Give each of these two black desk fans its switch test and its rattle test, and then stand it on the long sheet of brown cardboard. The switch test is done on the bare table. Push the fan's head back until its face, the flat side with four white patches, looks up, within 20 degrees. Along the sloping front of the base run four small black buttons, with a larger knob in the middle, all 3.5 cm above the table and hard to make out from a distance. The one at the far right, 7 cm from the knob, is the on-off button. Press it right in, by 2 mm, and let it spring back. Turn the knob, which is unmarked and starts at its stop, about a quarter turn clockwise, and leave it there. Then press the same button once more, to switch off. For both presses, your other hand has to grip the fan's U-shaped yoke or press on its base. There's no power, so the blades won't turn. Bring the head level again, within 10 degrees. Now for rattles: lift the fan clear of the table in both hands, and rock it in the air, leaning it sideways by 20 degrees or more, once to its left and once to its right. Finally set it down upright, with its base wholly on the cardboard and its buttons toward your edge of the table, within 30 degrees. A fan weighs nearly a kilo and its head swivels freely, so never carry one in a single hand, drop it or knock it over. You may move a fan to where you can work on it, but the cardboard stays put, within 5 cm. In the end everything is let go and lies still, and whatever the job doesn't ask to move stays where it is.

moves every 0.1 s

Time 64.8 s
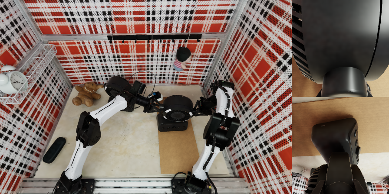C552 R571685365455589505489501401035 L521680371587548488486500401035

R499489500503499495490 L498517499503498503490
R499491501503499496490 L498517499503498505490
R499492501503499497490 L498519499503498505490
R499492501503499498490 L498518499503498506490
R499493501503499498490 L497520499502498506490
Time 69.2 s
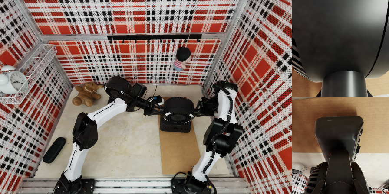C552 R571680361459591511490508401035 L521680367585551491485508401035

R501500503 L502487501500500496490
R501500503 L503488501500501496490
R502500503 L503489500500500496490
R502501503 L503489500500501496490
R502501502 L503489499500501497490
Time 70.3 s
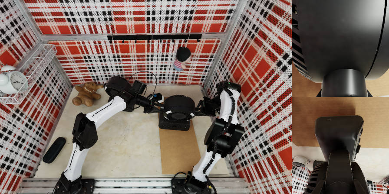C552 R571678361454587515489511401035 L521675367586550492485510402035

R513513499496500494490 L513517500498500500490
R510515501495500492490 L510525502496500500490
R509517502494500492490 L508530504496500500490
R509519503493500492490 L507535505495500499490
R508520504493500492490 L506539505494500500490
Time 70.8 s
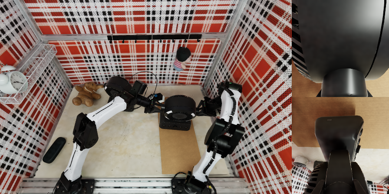C552 R573678361455588515488511401035 L523675367587549492485510402035

R509521504492500493490 L505541505494500501490
R509520504492500494490 L504541505494500502490
R508519504493500494490 L504539504495500502490
R508519502492500496490 L505537504494500504490
R509520501492500497490 L506536504494500505490
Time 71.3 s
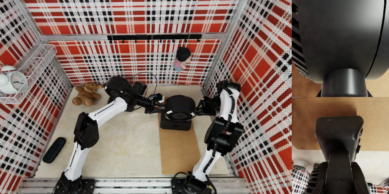C552 R573679363456589513489510401035 L523677369588547491486509401035

R510521502492500498490 L507534504493500506490
R510522500492500499490 L507532503494500507490
R508519499493500498490 L506530501494500506490
R507516498493500498490 L504528499495500506490
R507514497494500497490 L504527499496500505490
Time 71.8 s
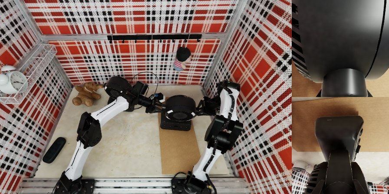C552 R574681364454588512489507401035 L524679370587549490485506401035

R507514497494500497490 L504528499496500505490
R507515497494500497490 L504528499496500505490
R506515497494500497490 L503528499496500505490
R505513498495499497490 L502525498496499505490
R504508497496499497490 L501520497497499504490
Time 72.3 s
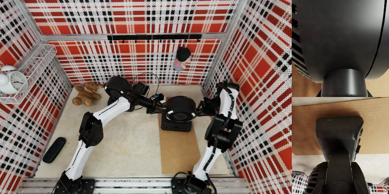C552 R575684364455589509489504401035 L525682370586549488485503401035

R503504497498499497490 L500515498499500504490
R501501498 L499512498499500504490
R501501498 L498511498499500503490
L498509498500499503490
L497508499500499503490
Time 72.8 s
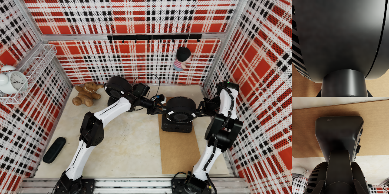C552 R576685364456590508489503401035 L526683370586549488485503401035

L497508499500499503490
L497507499
L497507499
R499501499 L497509500
R499502499 L496511500
R499504499 L496512500
R499505498 L496512500
R499506498 L496512500500500503490
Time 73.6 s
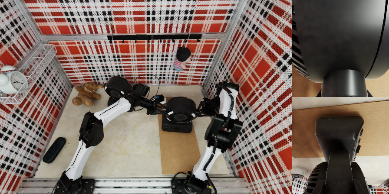C552 R576685364457590508489503401035 L526684370586549488485503401035

R499506498 L497512500499500503490
R499506499 L497512501499499503490
R499506499 L497512501499499503490
R499506499 L497512501499499503490
R499506499 L497512501499499503490
R499505499 L497512501499499503490
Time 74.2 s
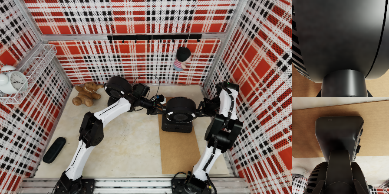C552 R576685363457590509488504401035 L526684370586549488484504401035

R500506499 L497512501499499503490
R500505499 L497512501499499503490
R500505500 L497512501499499503490
R499503502499500500514 L498506502499500502514
R499500505500500500505 L499500504500500500505
R500500507501500500539 L498501503500501500539
R499499504501500501531 L499500503496499500530
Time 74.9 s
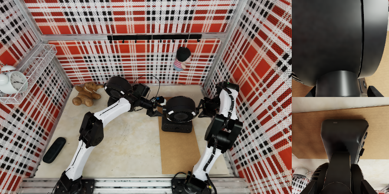C552 R577685365459591512488508401064 L526684369586550486480508402064

R499491502505500500519 L492497505494497500518
R501483502510500499500 L486493508494496500500
R499471494513500498500 L477487509495495500500
R497458487517499496500 L469482509495495500500
R497451491520496495500 L459474512498494500500
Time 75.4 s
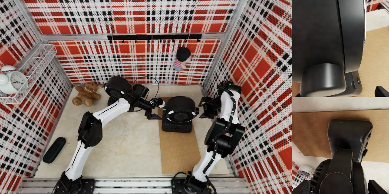C552 R578680364465591522489520403073 L522684366585550483475509404073

R497451498520492495500 L452467516501494499500
R492453512522484493500 L445465519503494499500
R488452522524478491500 L442466521505494499500
R480448526528472488500 L439469522505493499500
R472448527529468487500 L437472522505493499500
